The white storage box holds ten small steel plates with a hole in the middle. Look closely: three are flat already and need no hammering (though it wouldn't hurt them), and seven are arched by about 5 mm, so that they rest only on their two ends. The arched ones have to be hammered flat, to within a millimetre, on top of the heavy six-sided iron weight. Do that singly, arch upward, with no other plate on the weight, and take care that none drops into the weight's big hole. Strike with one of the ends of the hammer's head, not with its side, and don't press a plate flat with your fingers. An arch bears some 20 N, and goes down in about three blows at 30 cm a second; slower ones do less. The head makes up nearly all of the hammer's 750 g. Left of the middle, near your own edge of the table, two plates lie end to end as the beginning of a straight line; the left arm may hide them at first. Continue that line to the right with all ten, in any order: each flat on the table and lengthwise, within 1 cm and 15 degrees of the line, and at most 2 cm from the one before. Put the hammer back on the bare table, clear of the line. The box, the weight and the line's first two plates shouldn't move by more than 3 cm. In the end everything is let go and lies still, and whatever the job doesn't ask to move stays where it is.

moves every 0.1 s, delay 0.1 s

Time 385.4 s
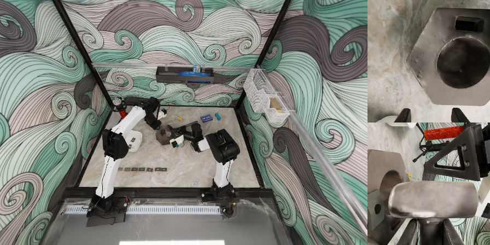C551 R487692381411517541489402518020 L461696390516597516572500431041

R503542508501505511490
R505507506504505506490
R507492504498506497490
R508480504495507489490
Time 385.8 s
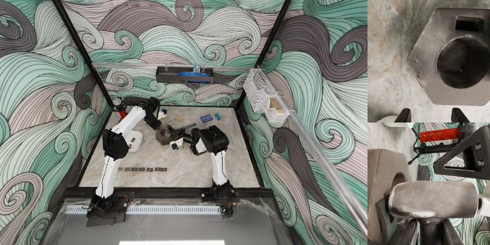C551 R485697382409508541497401513020 L461696390516597516572500431041

R508467505497507486490
R507484505501506494490
R505507508503505502490
R503532510502505508490
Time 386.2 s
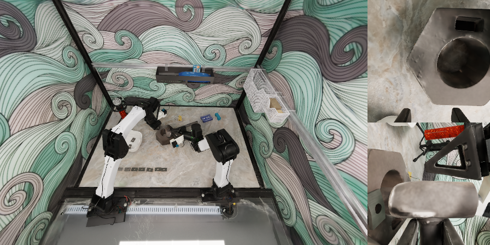C551 R487692381411517542490402518020 L461696390516597516572500431041

R503542508501505511490
R504508505504504506490
R507493504499506496490
R507480504495506489490
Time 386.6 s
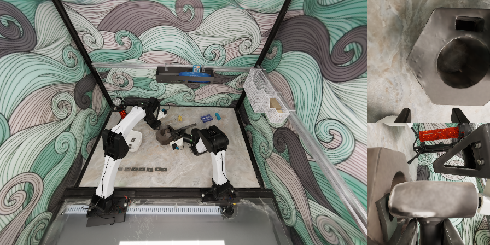C551 R486697382409508541497401513020 L461696390515598516572500431041

R507468504497506486490
R506484505501506494490
R504508507502505502490
R503532510502505508490
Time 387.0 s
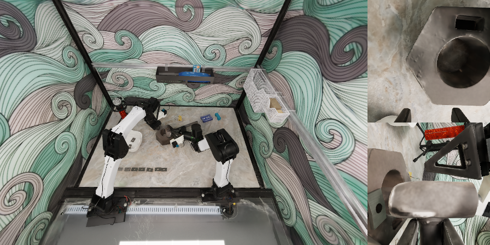C551 R487693382411517541490402518020 L461696390515598515572500431041

R503542508501505511490
R504508505503505506490
R506493504498506496490
R507480504495506489490
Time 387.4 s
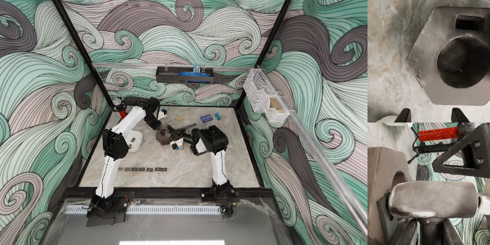C551 R486697382409507541498401513020 L461696390515598515572500431041

R507468504497506486490
R506485505501506494490
R504508507502505502490
R503532509501505508490
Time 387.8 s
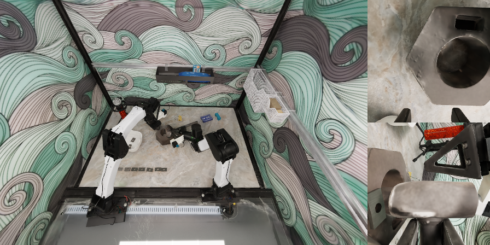C551 R487693382411516542490402517020 L461696390516598515572499431041

R503542508501505511490
R503508505503505506490
R506493503498506496490
R507480503495506488490
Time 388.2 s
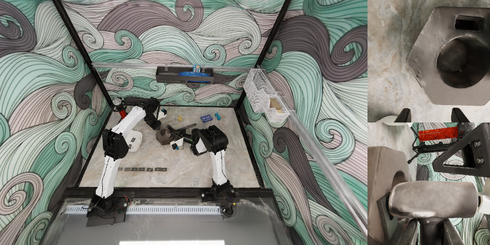C551 R486697383409507541498401513020 L461696390516598515572499431041

R507467504497506486490
R506484505501506494490
R504509507502505502490
R503533509501505507490
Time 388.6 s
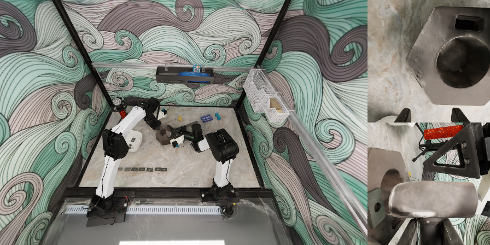C551 R487693382411516542490402517020 L461696390516598515572499431041

R503542508501505511490
R503511505503505507490
R505501504498506499490
R506495503494506492490
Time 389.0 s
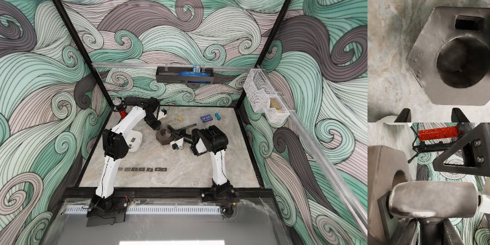C551 R486698383409506542499401512020 L461696390516598515572499431041

R506495504495506493490
R507490504498506493490
R506486505501506495490
R505482505503505495490
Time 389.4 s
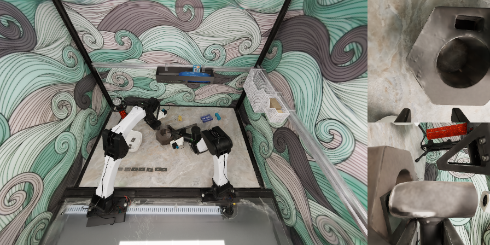C551 R487697382410516541492402520020 L461696390516598515572499431041

R504479506504505496490
R504477507506505497490
R503474508507504498490
R502471509508504498490
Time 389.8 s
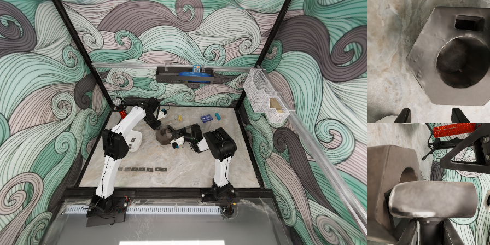C551 R488697381412522542487404524020 L461696390516598515572499431041

R501469509509504499490
R500468510510504500490
R500469511510503501490
R499471511510503502490
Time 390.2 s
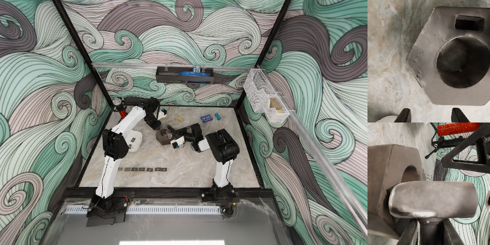C551 R489697381413526542484405525020 L461696390516598515572499431041

R498471511511503503490
R498470511511503503490
R498469511511503503490
R498470510511502503490
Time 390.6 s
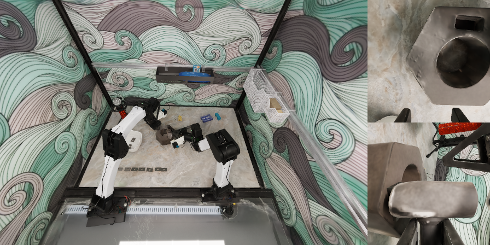C551 R489695382414525543484404524020 L461696390516598515572499431041

R498476507509501503490
R498487504506500502490
R499497501
hold
